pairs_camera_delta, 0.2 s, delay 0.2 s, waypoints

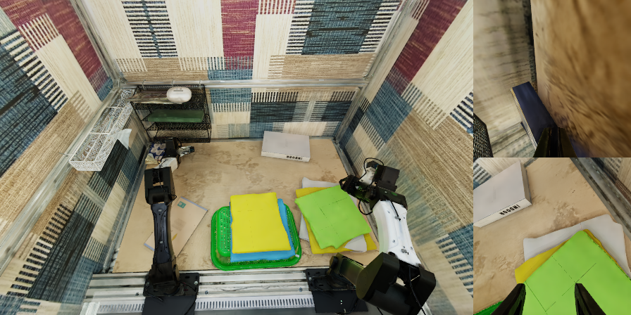R 453 112 814, -1 -7 100, 87 49 5, 50. L -375 -49 1175, -32 -27 91, 8 95 31, 9. Camera 890, -1 -63 -77

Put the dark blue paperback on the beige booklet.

R: position x=+0 y=-1 z=+0 rotation rx=+0.5 ry=-0.2 rz=-0.5 grip=+1 | L: position x=-45 y=+10 z=-8 rotation rx=-2.0 ry=-0.3 rz=+0.4 grip=+1
